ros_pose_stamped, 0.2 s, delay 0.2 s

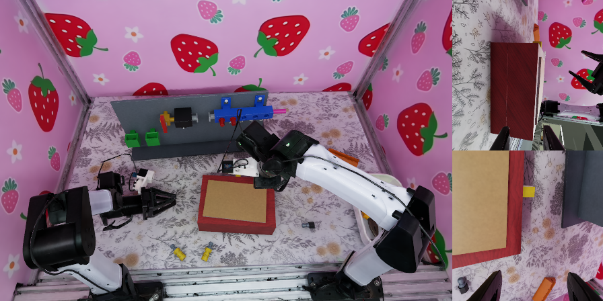R 290 -87 185, 42 0 -91, 91 -4 42, 64. L 252 183 82, 19 -96 -22, 2 -22 97, 30. Camera -90 42 874, 55 -4 -84, -5 -100 1
right_pose: {position: {x: 0.2898, y: -0.0871, z: 0.1851}, orientation: {x: 0.703, y: 0.678, z: 0.156, w: 0.148}}
right_gripper: {position: 0.0642}
left_pose: {position: {x: 0.2525, y: 0.1825, z: 0.0821}, orientation: {x: 0.779, y: 0.067, z: 0.068, w: 0.620}}
left_gripper: {position: 0.0297}

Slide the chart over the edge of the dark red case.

right_pose: {position: {x: 0.2232, y: -0.1205, z: 0.1351}, orientation: {x: 0.757, y: 0.647, z: -0.063, w: 0.059}}
right_gripper: {position: 0.0702}
left_pose: {position: {x: 0.2517, y: 0.1804, z: 0.0901}, orientation: {x: 0.765, y: 0.071, z: 0.061, w: 0.637}}
left_gripper: {position: 0.0301}
